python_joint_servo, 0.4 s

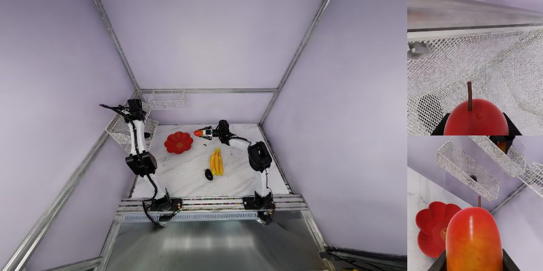R joints 27 120 88 22 -56 -47, 425 82 229, 11 99 -11, 78 -2 62, 45. L joints 18 112 127 -50 -17 -45, 489 519 342, 65 52 -55, 76 -46 46, 44. Camera -135 64 872, 64 -1 -77, -2 -100 0
right.servo_j([0.476, 2.096, 1.541, 0.380, -0.973, -0.818])
right.gripper.move(0.045)
left.servo_j([0.319, 1.950, 2.209, -0.874, -0.290, -0.794])
left.gripper.move(0.044)

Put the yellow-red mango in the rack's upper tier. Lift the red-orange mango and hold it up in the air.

right.gripper.move(0.000)
left.servo_j([0.321, 1.950, 2.209, -0.874, -0.287, -0.794])
left.gripper.move(0.057)
